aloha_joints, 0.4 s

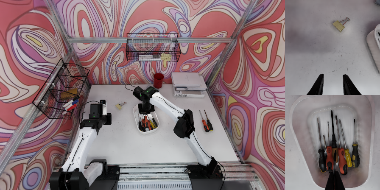R joints 46 141 142 -86 1 40, 346 43 123, 8 4 -100, 9 -100 -4, 2. L joints 0 61 46 -37 0 1, 296 296 164, 63 -1 -78, -1 -100 1, 30. Camera -129 68 898, 64 -1 -77, -1 -100 0
[-0.005, 1.063, 0.806, -0.640, 0.007, 0.015, 0.33, 0.801, 2.452, 2.472, -1.504, 0.010, 0.695, 0.02]

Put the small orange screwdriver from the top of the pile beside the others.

[-0.005, 1.063, 0.806, -0.640, 0.007, 0.015, 0.33, 0.789, 2.454, 2.500, -1.561, -0.041, 0.663, 0.00]
